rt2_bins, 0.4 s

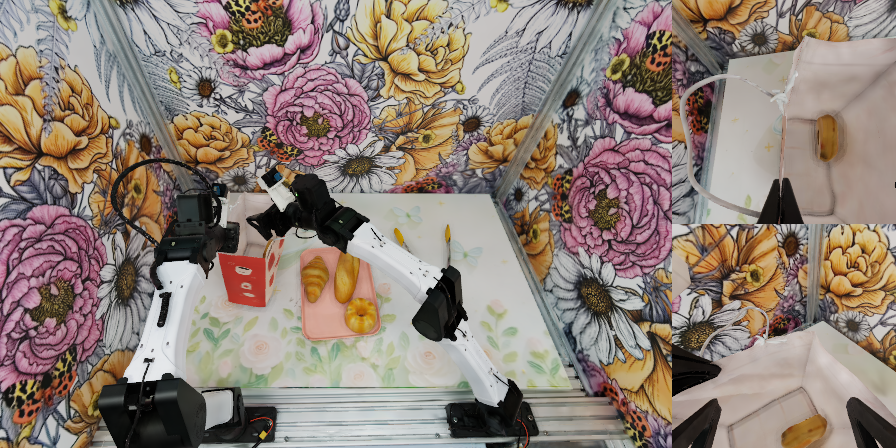R 416 238 295, 47 82 -32, 85 -52 -10, 92. L 370 331 270, 75 4 -67, -6 -99 -14, 2. Camera -137 72 888, 65 -2 -76, -2 -100 1

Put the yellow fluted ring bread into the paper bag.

0 105 91 133 93 142 133 1 128 128 128 128 128 128 255
